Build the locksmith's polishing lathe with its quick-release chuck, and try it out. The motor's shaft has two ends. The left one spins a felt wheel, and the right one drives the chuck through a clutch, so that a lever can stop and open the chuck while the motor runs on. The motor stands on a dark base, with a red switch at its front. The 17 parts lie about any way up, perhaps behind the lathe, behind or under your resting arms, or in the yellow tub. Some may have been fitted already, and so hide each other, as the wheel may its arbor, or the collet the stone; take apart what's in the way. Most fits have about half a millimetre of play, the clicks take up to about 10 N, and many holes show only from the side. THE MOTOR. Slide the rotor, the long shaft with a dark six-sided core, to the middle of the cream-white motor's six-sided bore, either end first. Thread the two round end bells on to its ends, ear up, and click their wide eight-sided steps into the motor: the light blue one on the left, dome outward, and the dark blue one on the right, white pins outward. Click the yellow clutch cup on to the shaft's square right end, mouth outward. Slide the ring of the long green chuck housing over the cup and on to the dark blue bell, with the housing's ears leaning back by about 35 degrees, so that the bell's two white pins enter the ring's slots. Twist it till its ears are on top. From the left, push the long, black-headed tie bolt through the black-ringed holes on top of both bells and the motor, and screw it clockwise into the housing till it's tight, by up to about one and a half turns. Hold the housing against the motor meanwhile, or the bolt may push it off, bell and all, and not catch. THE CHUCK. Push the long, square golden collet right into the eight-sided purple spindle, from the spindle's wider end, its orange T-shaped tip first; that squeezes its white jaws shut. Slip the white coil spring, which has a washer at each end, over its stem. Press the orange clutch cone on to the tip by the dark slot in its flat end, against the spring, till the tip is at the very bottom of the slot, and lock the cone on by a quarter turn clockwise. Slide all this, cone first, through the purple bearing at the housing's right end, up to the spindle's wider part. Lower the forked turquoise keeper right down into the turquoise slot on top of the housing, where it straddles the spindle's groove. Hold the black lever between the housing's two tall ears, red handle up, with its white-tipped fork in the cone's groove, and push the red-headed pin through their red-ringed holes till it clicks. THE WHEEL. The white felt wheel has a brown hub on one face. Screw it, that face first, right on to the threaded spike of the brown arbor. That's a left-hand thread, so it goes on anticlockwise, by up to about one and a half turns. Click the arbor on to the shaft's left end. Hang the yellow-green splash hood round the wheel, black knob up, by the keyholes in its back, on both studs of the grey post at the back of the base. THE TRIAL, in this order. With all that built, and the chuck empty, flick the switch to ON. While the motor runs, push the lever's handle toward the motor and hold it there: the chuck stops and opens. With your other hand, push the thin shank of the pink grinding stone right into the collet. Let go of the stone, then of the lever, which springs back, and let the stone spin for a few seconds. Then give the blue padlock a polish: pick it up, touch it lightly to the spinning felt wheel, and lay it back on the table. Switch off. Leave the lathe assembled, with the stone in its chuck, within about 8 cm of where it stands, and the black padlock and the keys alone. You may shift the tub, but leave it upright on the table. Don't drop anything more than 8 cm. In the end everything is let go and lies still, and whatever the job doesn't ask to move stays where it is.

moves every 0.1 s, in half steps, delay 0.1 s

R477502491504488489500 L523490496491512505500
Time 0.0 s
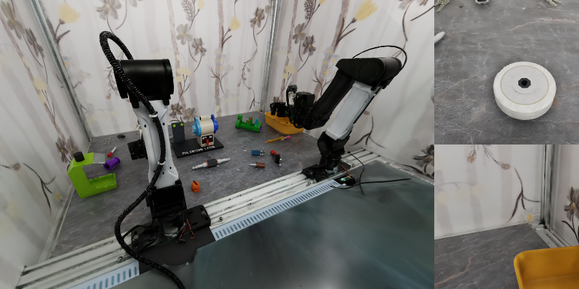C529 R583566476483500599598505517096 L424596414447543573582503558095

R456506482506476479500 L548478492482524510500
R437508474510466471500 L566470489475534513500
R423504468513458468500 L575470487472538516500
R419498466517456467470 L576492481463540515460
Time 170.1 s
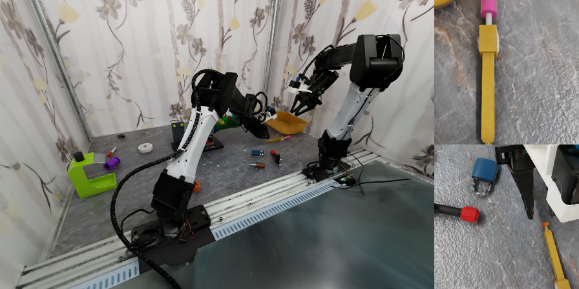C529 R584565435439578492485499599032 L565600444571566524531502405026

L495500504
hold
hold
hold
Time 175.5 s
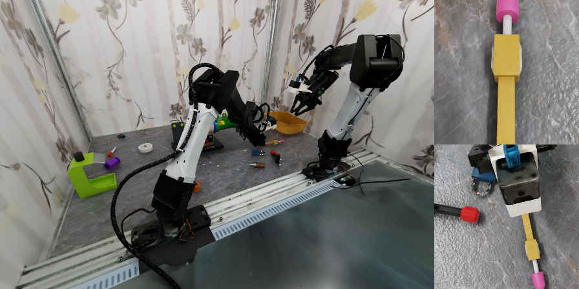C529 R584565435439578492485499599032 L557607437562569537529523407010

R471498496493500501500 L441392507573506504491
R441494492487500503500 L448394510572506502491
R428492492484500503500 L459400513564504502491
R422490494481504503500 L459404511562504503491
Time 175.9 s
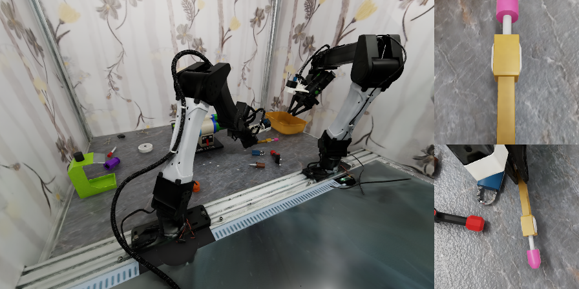C529 R578564433439578486482504598032 L547602433561562550524546414010

R419488500480508504500 L455404506562504503491
R423488502481508503500 L459408503557502502491
R420488501481510503500 L456406503558502501491
R415488501481510503500 L456406503561502501491
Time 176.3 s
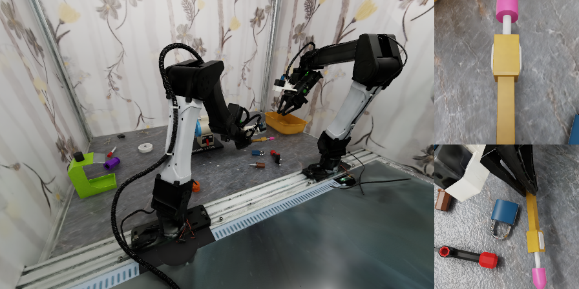C529 R567564431439576478481513597032 L540599431560555558520560422010

R419490500483508504500 L456410500557502502491
R421506499487508506500 L455410499558502504491
R421522496490508506500 L453406497561504504491
R428526495494508505500 L456410497557502502491
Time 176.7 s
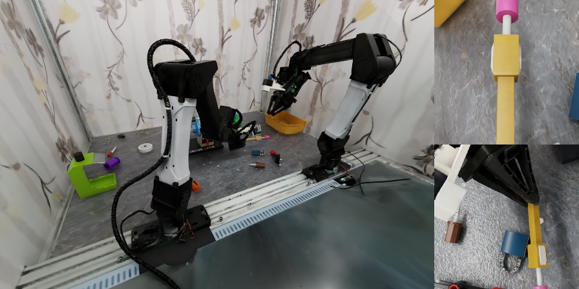C529 R554564429438573472482521596032 L532594427559546567515575435010

R452524498495508504500 L455410496557504502491
R474512509498508504500 L458410493557504502491
R486506512500506503500 L463412490555506501491
R491506505 L479418494547506500491
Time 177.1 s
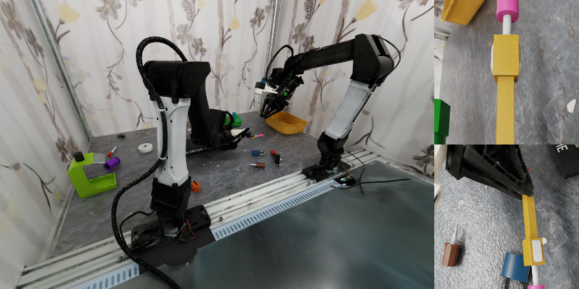C529 R549566429437572472484524596032 L523591425557536574512585449010

R491506502 L485420497543508498491
R493504501 L487424497540508498491
R494504499 L485430494537506498491
R496504498 L486434493534506500491
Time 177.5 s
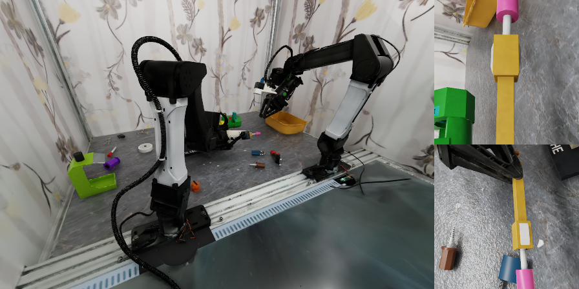C529 R548567429436572472485524596032 L520588424558529576509590458010

L489434493533506499491
L488434495531504497491
L488438495531504497491
L489442493530504498491
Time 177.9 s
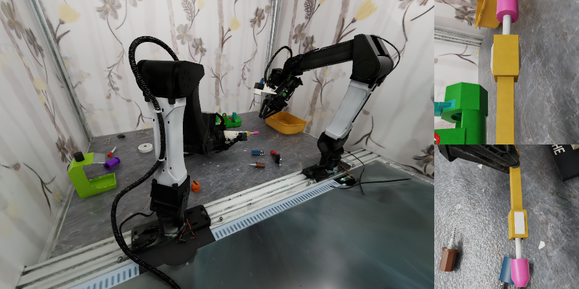C529 R548567429436572472485524596032 L518586423559525577508593465010

L495442497527504498491
L499444498523504496491
L500448500520504496491
L500450500517504496491
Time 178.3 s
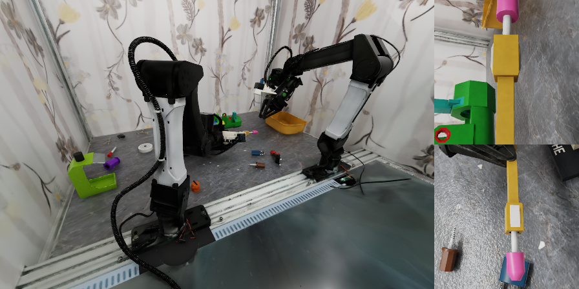C529 R548567429436572472485524596032 L517584423559522578507595468010

L500452500517502496491
L500454500517502496491
L500462500513502497491
L500476500509502498491
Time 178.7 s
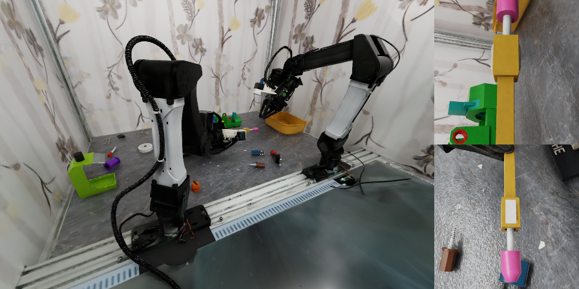C529 R548567429436572472485524596032 L517580423560517578508596474010

L500490500
hold
hold
hold
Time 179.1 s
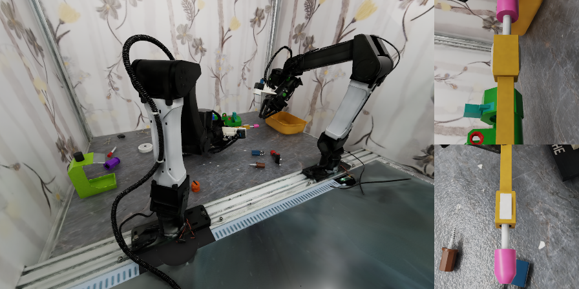C529 R548567429436572472485524596032 L517578423561514578508597476010

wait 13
R491514492504502505500
R481526487505502506500
R477530485509502508500
R480508498511504509500
R478500508512506508500
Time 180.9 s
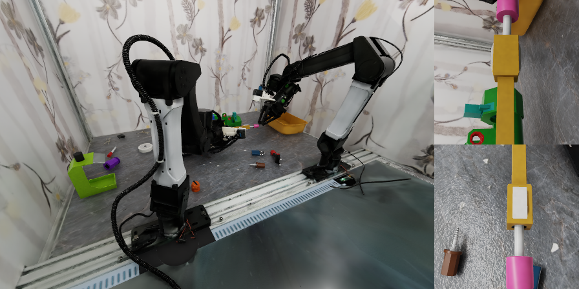C529 R546573425436571471484525595032 L517578423561514578508597476010

R478498511509504508500
R480504507507504505500
R484504506505504503500
R487504506507504502500
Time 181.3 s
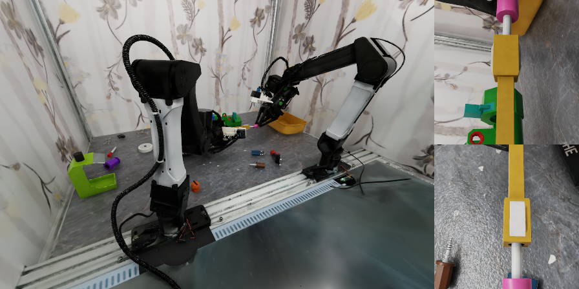C529 R544574425435570472484523596032 L517578423561514578508597476010

R487504506507502502500
R487506506507502502500
R488506507507502502500
R492504509506504501500
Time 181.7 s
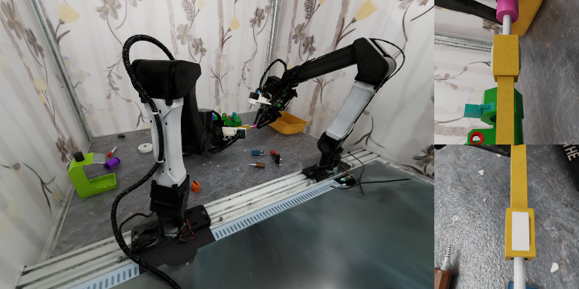C529 R541576424434570472484523596032 L517578423561514578508597476010

R495500512506504501500
R497498513506504501500
R499500511506502498500
R499500508506502498500
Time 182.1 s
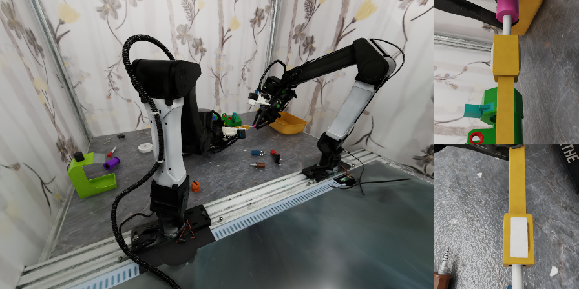C529 R541576424433569473484523596032 L517578423561515578508597476010

R499500508506502498500
R501500510506502498500
R501500510
R501498507
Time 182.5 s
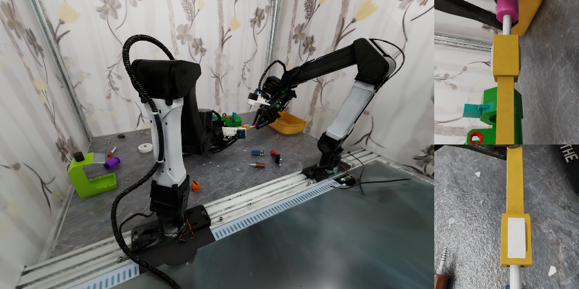C529 R541576424434570474485522596032 L517578423561515578508597475010

R499496506
R498496504
R498496504
R498494501
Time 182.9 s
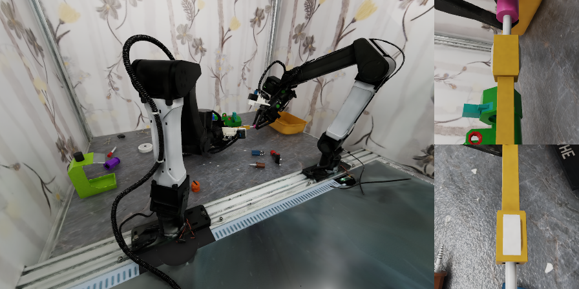C529 R541577425434571475485521597032 L517578423561515578508597475010

R498494501
R498494501
R498494501
R498494501
R498496501
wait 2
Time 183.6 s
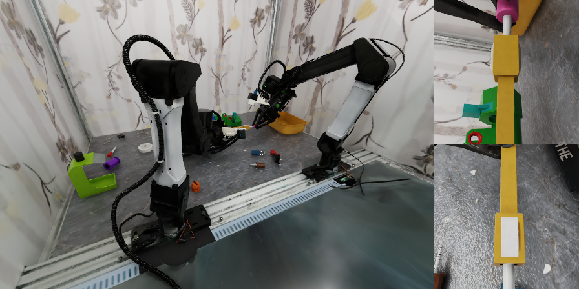C529 R541576425434571475485521597032 L517578423561515578508597475010

hold
R500498500498500501467
R500498500498500501467
R500498500498500501485
R500500500498500501486
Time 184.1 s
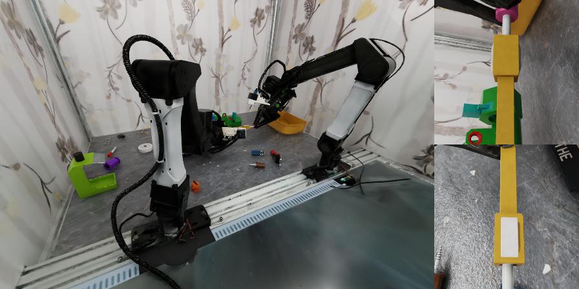C529 R541576425434571475485520597015 L517578423561515578508597475010

R500500500498500501485
R499498498
R500500497
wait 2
R516498500
R527498501
R534498500
R524498498
R523498496
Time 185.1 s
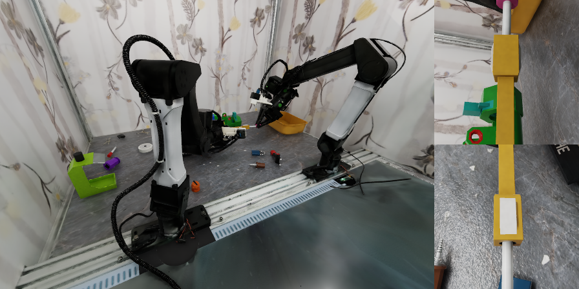C529 R544576426434571475487521597015 L517578423560515579508597476010

R520498496
R523498496
R523498496
R523500494
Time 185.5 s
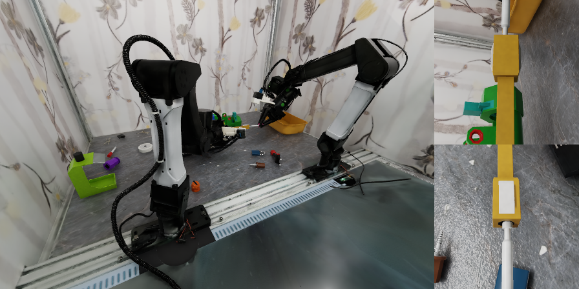C529 R547575427433570476487520597015 L517578423560515579508597476010

R522502492
R518502490
R512502490
R508502488
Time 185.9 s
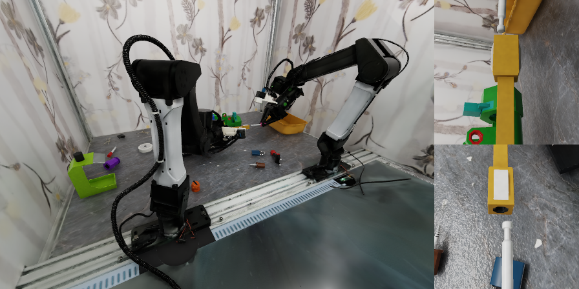C529 R549575428433570476486519597015 L517578423560515578508597475010

R507502489
R505502491
R505502491
R504502492
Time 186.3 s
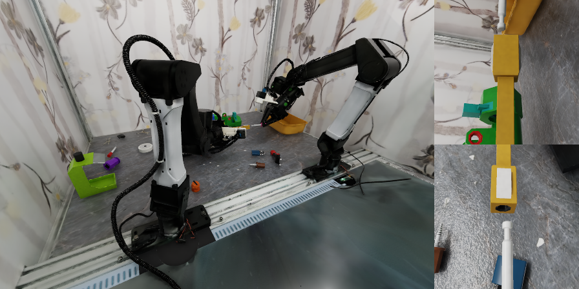C529 R549575427433570476485520597015 L517578423561515578508597475010

R505504493
R503504495
R502506496
R502506496
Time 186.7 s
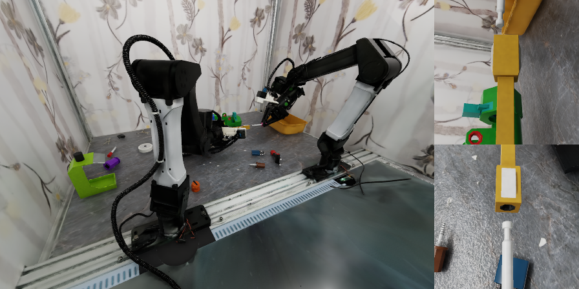C529 R550575427433570475485520597015 L517578423561515578508597475010

R502504496
hold
hold
hold
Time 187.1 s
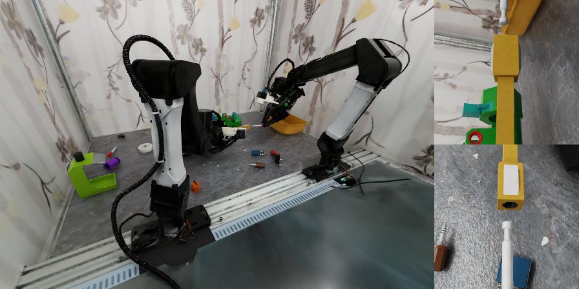C529 R550575426433570475485520597015 L517578423561515578508597475010

R512520521506500501490
R523538540510500502490
R533554558514498504490
R522544545511496504490
R518544547514492504490
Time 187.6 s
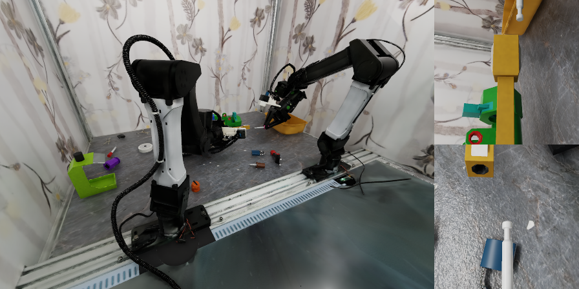C529 R555582433433571478487518598015 L517578423561515578508597475010

R521544553518492506490
R528556562518494506490
R521544547515494503490
R520544546517492504490
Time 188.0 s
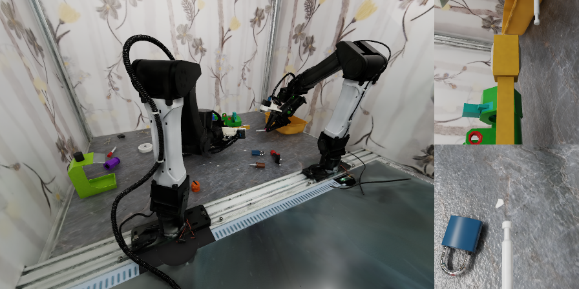C529 R559589440432571482486512598015 L517578423561515578508597475010

R522548552518492506490
R527556558517496504490
R521546547515496503490
R511540535513494503490
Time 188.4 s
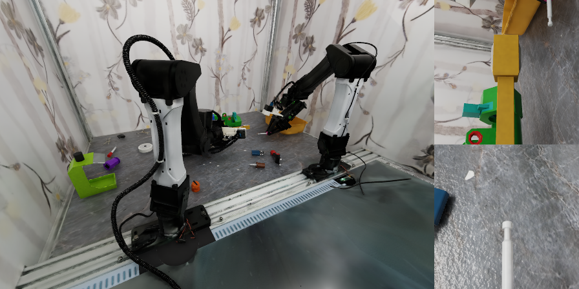C529 R563595447431570485485506599015 L517578423561515578508597475010

R508540525510494502490
R507546520506496501490
R507542518
R506534513
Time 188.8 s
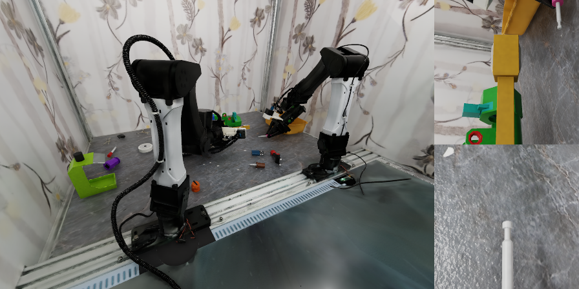C529 R564600450430570486482502598015 L517578423561515578508597475010

R505530512503500500490
R505528509
R504528507
R505528509500500500490
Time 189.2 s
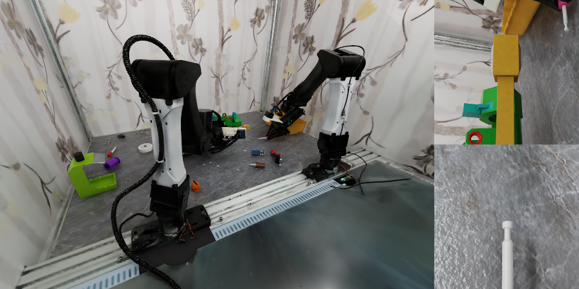C529 R565603451430570487482500598015 L517578423561515578508597475010

R505528506
R504522505
R503516500
R503512500
